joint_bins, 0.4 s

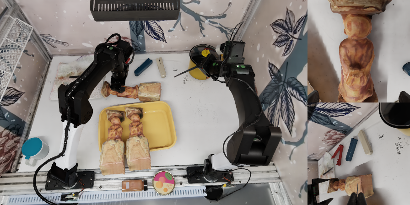R joints -7 84 77 -37 -28 36, 411 -271 261, 69 41 -60, -21 -68 -70, 1. L joints -28 135 133 -80 -4 -110, 433 88 120, 15 2 -99, 98 -12 15, 90. Camera -129 -45 883, 50 -3 -86, -4 -100 1

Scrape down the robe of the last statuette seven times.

121 128 128 128 125 127 0 115 138 149 120 122 118 252
